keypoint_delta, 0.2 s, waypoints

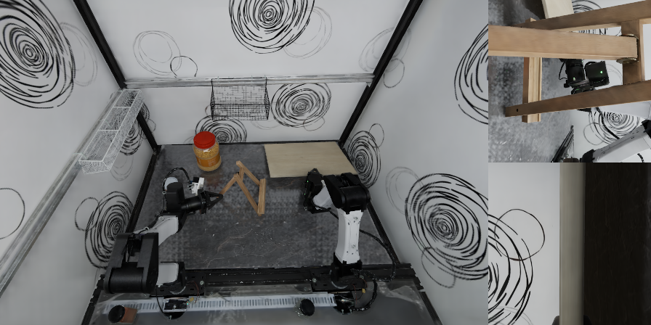R 363 839 635, 35 18 92, 1 98 -20, 8. L -106 735 424, 89 20 40, 22 -97 -1, 0. Camera 895, -1 77 64, 100 1 0

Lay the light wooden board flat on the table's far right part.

R500505498500500503500524493 L500500500
